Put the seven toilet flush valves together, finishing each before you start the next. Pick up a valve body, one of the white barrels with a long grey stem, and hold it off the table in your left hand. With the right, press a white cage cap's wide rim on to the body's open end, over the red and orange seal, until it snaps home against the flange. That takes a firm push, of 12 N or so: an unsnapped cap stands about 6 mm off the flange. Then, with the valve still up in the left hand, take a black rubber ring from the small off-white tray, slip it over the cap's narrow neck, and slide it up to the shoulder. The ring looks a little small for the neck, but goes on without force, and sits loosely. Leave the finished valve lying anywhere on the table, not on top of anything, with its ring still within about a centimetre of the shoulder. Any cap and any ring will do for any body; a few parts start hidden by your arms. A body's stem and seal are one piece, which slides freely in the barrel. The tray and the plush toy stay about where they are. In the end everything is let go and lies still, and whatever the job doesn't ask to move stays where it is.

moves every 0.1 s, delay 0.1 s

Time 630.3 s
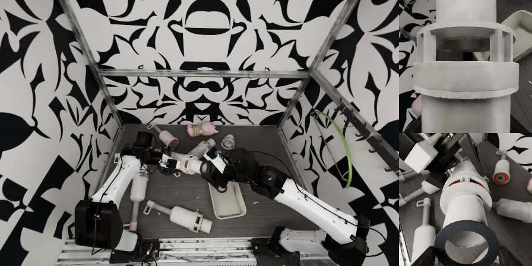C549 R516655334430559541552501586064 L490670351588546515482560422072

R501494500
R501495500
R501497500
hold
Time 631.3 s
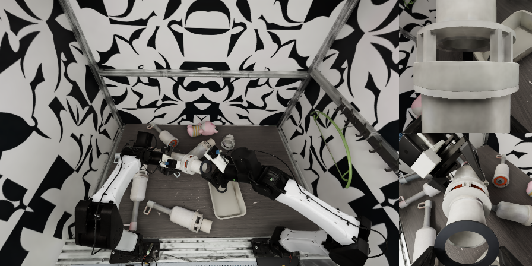C549 R516652334429557542551501586064 L490670351588546515482560422072

R501503500 L508495496
R501504500 L507494496
R501503500 L505495498
R501505500497501500490 L503497500
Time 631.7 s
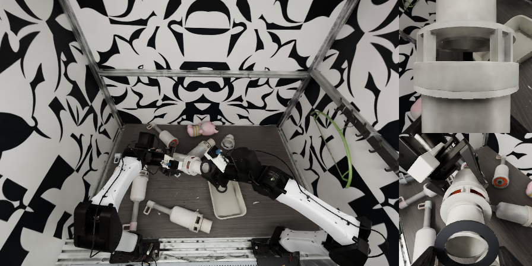C549 R515652334429557542551501586064 L493669349588545514482559422072

R501507499496502501490 L501499501
R501510499492504503490
R501513499488506506490
R501514499486507509490 L499498502
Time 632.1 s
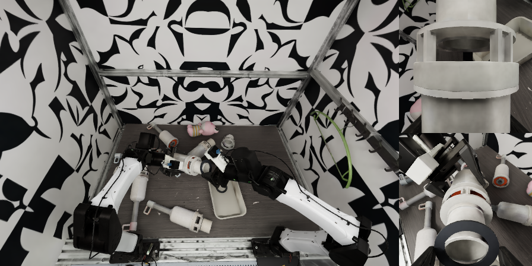C549 R515652334429557541552503585064 L493669349588545514482559421072

R500514499486507512490 L499498501
R498508501490508517490 L500498501
R496507502493509520490 L500497501
R494505503496509522490 L500497501
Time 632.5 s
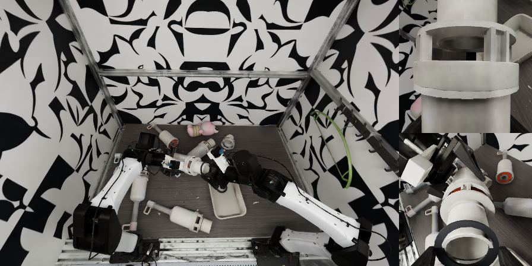C549 R516655333425552541556517581064 L493669349587546515482559421072

R493504504498510523490 L501497500
R492503507500509521490 L501497500
R489500507503509519490 L501497500
R487501508502506513490 L501497500
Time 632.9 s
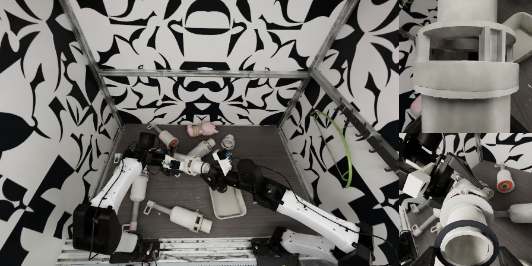C549 R515656334420537548559528576064 L493669349587547516482559421072

R485502509501504509490 L501497499
R488503508500502505490 L501498499
R488507507499501503490
R490506506500501503490
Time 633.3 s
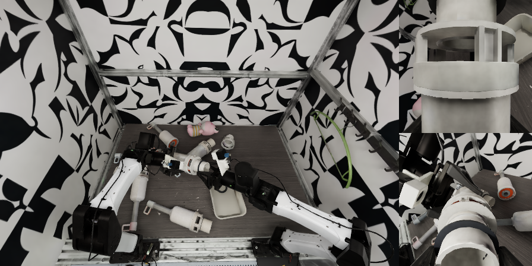C549 R512656336420530551559531575064 L493668349587546516483560422072

R490506507
R491506506
R492508506
R492507506
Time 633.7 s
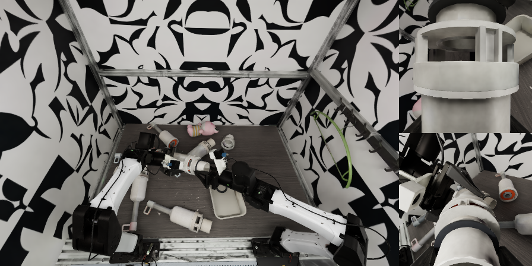C549 R509657337419529551559531575064 L493668349588545515483560422072

R492507506
R493506504
R495505503
R497503503
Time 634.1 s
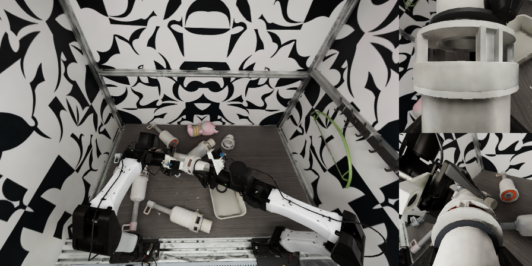C549 R508658338419529551558531575064 L493668349588546515482560422072

R497503503
R497504503
R497504503
R498504502
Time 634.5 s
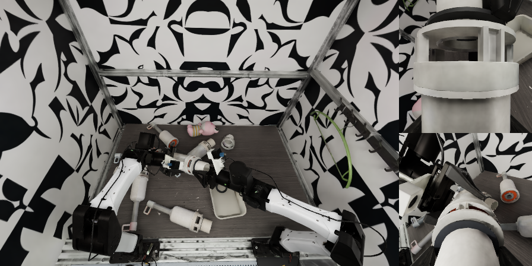C549 R507658338419528551558531575064 L493668349588546515482560422072

R499503501
R499503501
R500503501
R500503501
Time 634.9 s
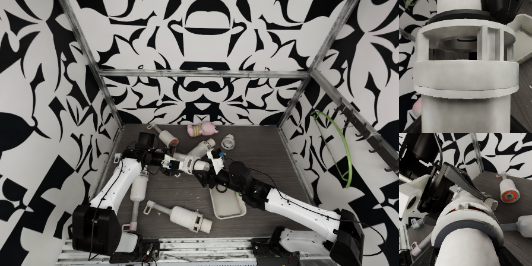C549 R507658339419528552559532574064 L493668349588546516483560422072

R500503500
R500503500
R500502500
R500502500
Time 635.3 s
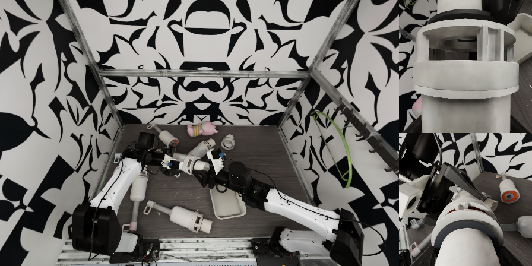C549 R507658339419528552559532574064 L493669349587546516483560422072

hold
hold
R500501500499500499519
R500501500499500499519
R500501499499500499514
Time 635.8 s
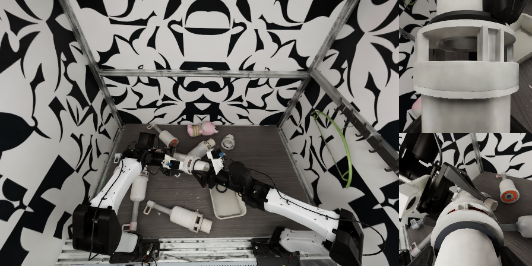C549 R507659339419528552559532574075 L493669349587546515482560422072

R501498499 L498499502
R502498499 L498499502
R502498500 L498499502
R514492492 L498499502
R526486485 L498499502
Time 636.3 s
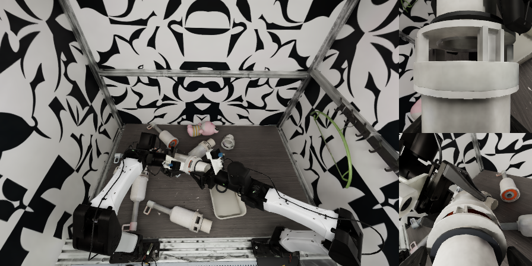C549 R507660339419529551559532574082 L494669348588546514481560422072

R531483482 L498499502
R537486493498505499500 L491507509499500502490
R540498507494510495500 L484515516497501504490
R534514526490514492500 L493525514493502508490
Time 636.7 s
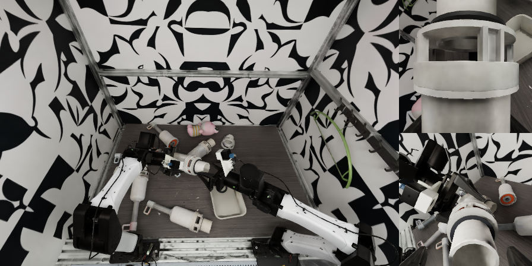C549 R515651335420526554559533574082 L493669350587546515482560422072

R525517535489516492500 L506533505490504511490
R517514539490515493500 L516533495489504513490
R514516542491516494500 L518533489490504515490
R516517543491517494500 L514535488489502517490
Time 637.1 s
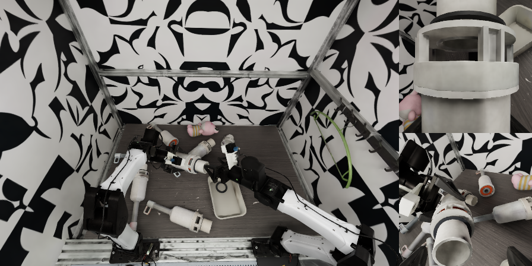C549 R522656345430537561572534561082 L494676354584553507475551418072

R516515541492516495500 L511536488489501517490
R517514542493517495500 L507538486488500518490
R518514543493517495500 L505539483487500518490
R518515541493517495500 L503538482488500518490
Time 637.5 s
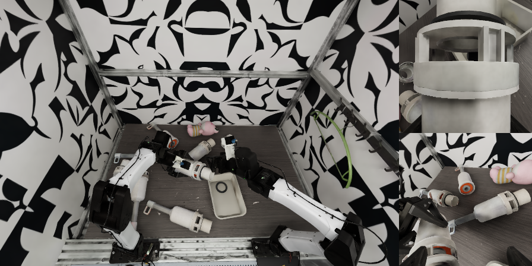C549 R526662357443547567582534546082 L499684350577564499465540415072

R520516542493517495500 L499539479487501518490
R521518541492518495500 L495541477487501519490
R521517540493517495500 L493541475487501519490
R522518540492518494500 L489542473486501519490
